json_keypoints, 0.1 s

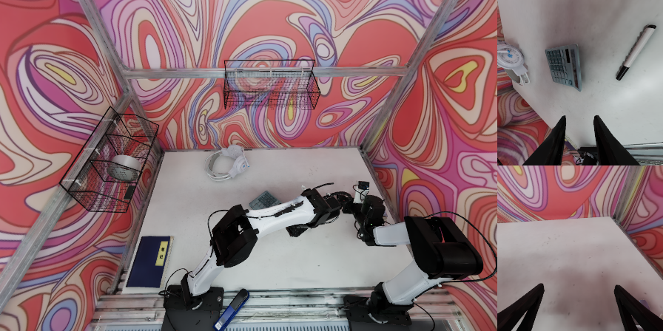R 408 -297 76, 92 1 -40, -1 -100 -5, 93. L 252 -1 130, 37 32 -87, -67 -55 -49, 40. Camera -106 99 869, 64 5 -77, 6 -100 -1
{"right": {"points": [298.4, -297.6, 124.1, 409.1, -240.4, 78.8, 407.7, -353.0, 73.4]}, "left": {"points": [207.9, -38.7, 235.0, 232.2, -17.3, 115.6, 272.6, 15.9, 144.9]}}

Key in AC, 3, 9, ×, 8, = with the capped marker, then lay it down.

{"right": {"points": [298.5, -297.6, 124.2, 409.3, -240.4, 79.0, 407.8, -353.0, 73.7]}, "left": {"points": [223.3, -45.5, 229.7, 219.2, -55.2, 106.3, 270.7, -24.7, 117.2]}}
